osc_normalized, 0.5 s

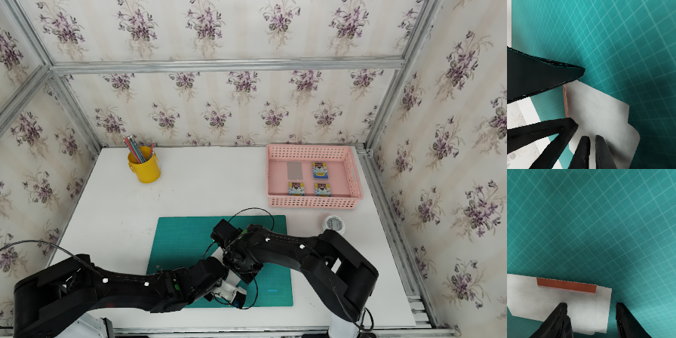R 207 -37 21, 10 12 -99, -63 -76 -16, 44. L 206 10 19, 54 -42 -73, -58 44 -69, 4. Camera -115 -77 881, 64 0 -76, -1 -100 0

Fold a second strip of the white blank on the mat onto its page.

[0.017, 0.018, 0.066, -0.012, 0.020, -0.002, 0.11, -0.005, -0.001, 0.000, 0.000, 0.000, 0.000, 0.92]
